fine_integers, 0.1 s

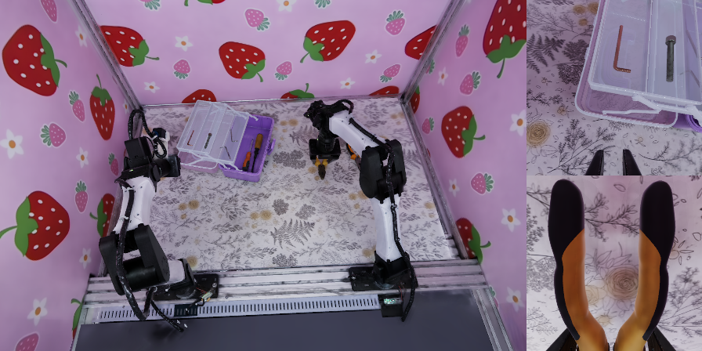R 406 -163 56, -2 -1 -100, -4 -100 1, 51. L 370 335 155, 68 -20 -71, -12 -98 16, 14. Camera -166 48 971, 50 0 -87, -4 -100 -3
40576,-16325,5601,31342,-643,-283,5123,37030,33459,15472,27323,-802,10998,1359

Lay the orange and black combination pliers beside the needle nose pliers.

43554,-18616,5425,31366,33,-278,4508,37031,33450,15476,27318,-805,10997,1329
